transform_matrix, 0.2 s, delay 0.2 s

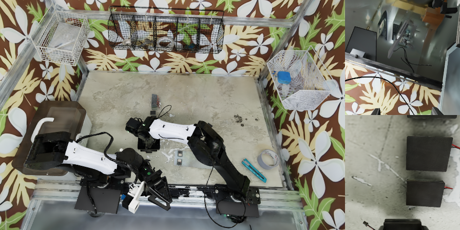R 166 118 32, 0 8 -100, 13 -99 -7, 28. L -95 -4 274, -69 -70 16, -30 8 -95, 43. Camera -169 -16 926, 52 3 -85, 9 -100 2
right matrix: 0.992 0.128 0.001 0.166 0.128 -0.989 0.075 0.118 0.011 -0.075 -0.997 0.032; gripper: 0.028
left matrix: -0.654 -0.300 -0.694 -0.095 0.709 0.075 -0.701 -0.004 0.263 -0.951 0.164 0.274; gripper: 0.043

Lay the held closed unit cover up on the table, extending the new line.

right matrix: 0.993 0.117 -0.015 0.165 0.117 -0.993 -0.013 0.103 -0.016 0.011 -1.000 0.015; gripper: 0.015
left matrix: -0.654 -0.300 -0.694 -0.095 0.709 0.074 -0.701 -0.004 0.262 -0.951 0.164 0.274
